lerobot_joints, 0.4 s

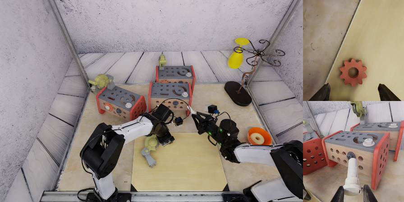R joints 26 85 23 54 -9 10, 359 -110 164, 83 54 -13, 51 -84 -19, 26. L joints -37 101 65 -31 12 25, 294 31 66, 19 -40 -90, -91 -41 0, 66. Camera -125 94 848, 65 2 -76, 1 -100 -2
{"right_j1.pos": 25.7, "right_j2.pos": 85.5, "right_j3.pos": 23.4, "right_j4.pos": 53.8, "right_j5.pos": -8.5, "right_j6.pos": 10.3, "right_grip.pos": 28, "left_j1.pos": -37.4, "left_j2.pos": 101.3, "left_j3.pos": 64.9, "left_j4.pos": -31.0, "left_j5.pos": 11.9, "left_j6.pos": 25.0, "left_grip.pos": 69}

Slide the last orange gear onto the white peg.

{"right_j1.pos": 25.7, "right_j2.pos": 85.5, "right_j3.pos": 23.4, "right_j4.pos": 53.7, "right_j5.pos": -8.5, "right_j6.pos": 10.3, "right_grip.pos": 11, "left_j1.pos": -38.1, "left_j2.pos": 107.0, "left_j3.pos": 63.7, "left_j4.pos": -25.2, "left_j5.pos": 11.1, "left_j6.pos": 24.3, "left_grip.pos": 70}
